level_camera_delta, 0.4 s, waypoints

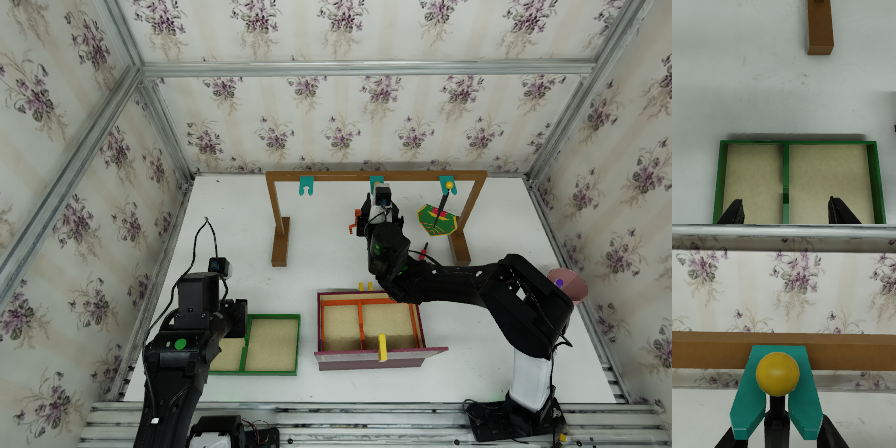R 97 653 582, 2 -4 100, 100 -1 -2, 39. L -222 712 327, 0 78 63, 100 0 0, 46. Camera 891, 0 79 61, 100 0 0

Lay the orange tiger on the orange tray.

R499499500500500501494 L500500500500500500500
